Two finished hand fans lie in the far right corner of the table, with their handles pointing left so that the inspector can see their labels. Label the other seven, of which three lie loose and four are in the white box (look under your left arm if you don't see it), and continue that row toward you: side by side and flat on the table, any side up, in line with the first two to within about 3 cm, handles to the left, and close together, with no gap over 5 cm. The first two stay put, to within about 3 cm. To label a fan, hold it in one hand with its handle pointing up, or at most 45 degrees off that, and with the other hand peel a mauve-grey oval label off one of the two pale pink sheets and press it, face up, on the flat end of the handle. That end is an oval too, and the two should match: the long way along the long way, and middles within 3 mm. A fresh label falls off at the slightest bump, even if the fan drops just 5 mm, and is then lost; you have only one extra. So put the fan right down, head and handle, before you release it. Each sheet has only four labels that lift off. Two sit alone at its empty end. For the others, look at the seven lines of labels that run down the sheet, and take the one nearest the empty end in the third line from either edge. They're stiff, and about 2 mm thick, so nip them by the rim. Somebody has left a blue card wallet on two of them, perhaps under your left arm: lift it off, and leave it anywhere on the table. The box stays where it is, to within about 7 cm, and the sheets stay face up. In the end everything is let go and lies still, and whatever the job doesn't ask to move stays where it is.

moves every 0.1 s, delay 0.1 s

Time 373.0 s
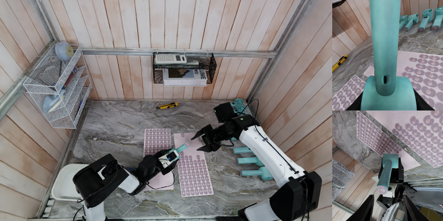C550 R538670345435576506545545423049 L518701348573524564556532424053

R512497512481509517500 L524500505491528489490
R509495511482509518500 L524499504491529489490
R506494511482509518500 L523498503491529488490
R500499511482510518500 L519499500491526490490
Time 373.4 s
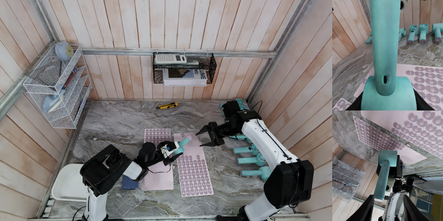C550 R542672351425566501531537412049 L524697355588517545541523412053

R495502512482510518500 L515501498491523491490
R494502507486508514500 L510505493492517495490
R493505505488506511500 L506508493493513497490
R493507503490505509500 L503510493493509499490
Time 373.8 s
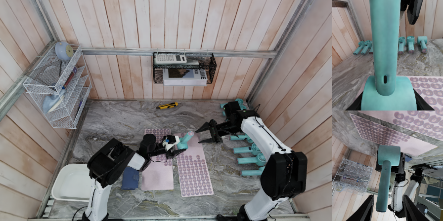C550 R541672355416555499519528406049 L529694357596509527526517405053

R493508504491505507500 L502511496494507499490
R494509503491505506500 L501512499494505500490
R495507503492504505500 L500512500494504500490
R495507502492504505500 L499513500495503501490
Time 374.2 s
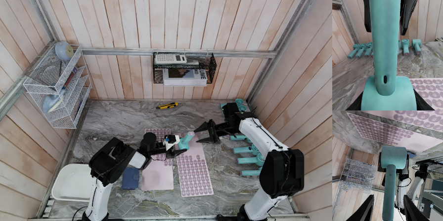C550 R540674357413549500513524404049 L530693357597507521520515403053

R495508501492504505500 L499513499495502501490
R494509500492503505500 L499514499495501502490
R495507499493502504500 L499514499495501502490
R496505498494501503500 L499514499495501502490
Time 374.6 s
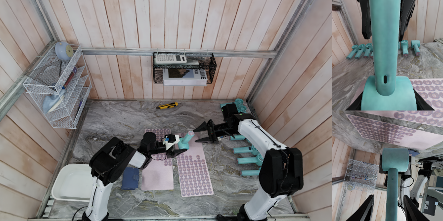C550 R539676358411546501509520403049 L530693357598506520519515403053

R497504497495501502500 L499513499495501502490
R498504496496501502500 L499509500496500501490
R498504495496501501500 L499505500
R499504495496500501500 L499503500
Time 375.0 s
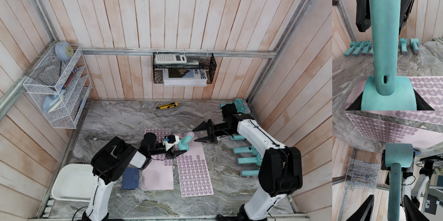C550 R538676359411545501508520402049 L530696356598508519518512402053

R499501496497500501500
R500500497
R500500498
hold
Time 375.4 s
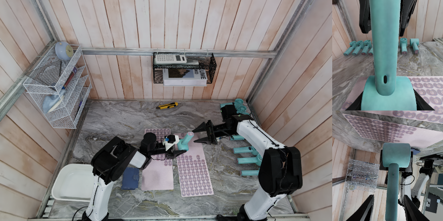C550 R538677358410544500508518402049 L530696357598508519518511402053

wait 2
R492504497498498499500
R485508496497496499500
R485509496498496499500
R485510499498497498500
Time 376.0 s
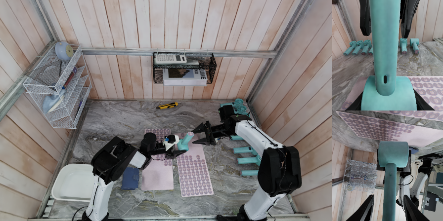C550 R534678356410544496512515402049 L530696357598508519518511402053

R488508501499498498500
R488508502499498498500
R491508503
R493507504500499498500
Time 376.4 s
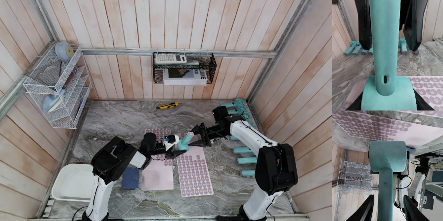C550 R530680354411544492515512402049 L530696357598508519518511402053

R493506505
R494505505501499498500
R494505505
R494506505501499498500
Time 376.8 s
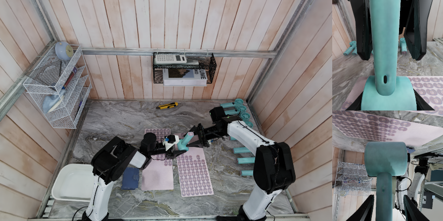C550 R528681354411544490516511402049 L530696357598508519518511402053

R495504506
R496503506
R498501507503500498500
R500500507503500498500
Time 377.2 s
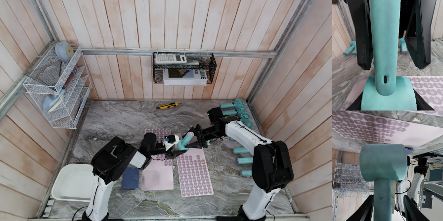C550 R527682353411544488518510402049 L530696357598508519518511402053

R500500507503500498500
R500500507502501498460
R500501506502501498460
R501502503501500498470
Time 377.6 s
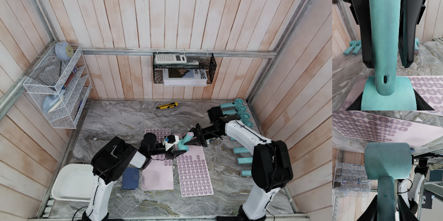C550 R526682354411545489518511402027 L530696356598508519518511402053

R501502503501500498479
R501502502501500498479
R502502501501501498479
R502503501
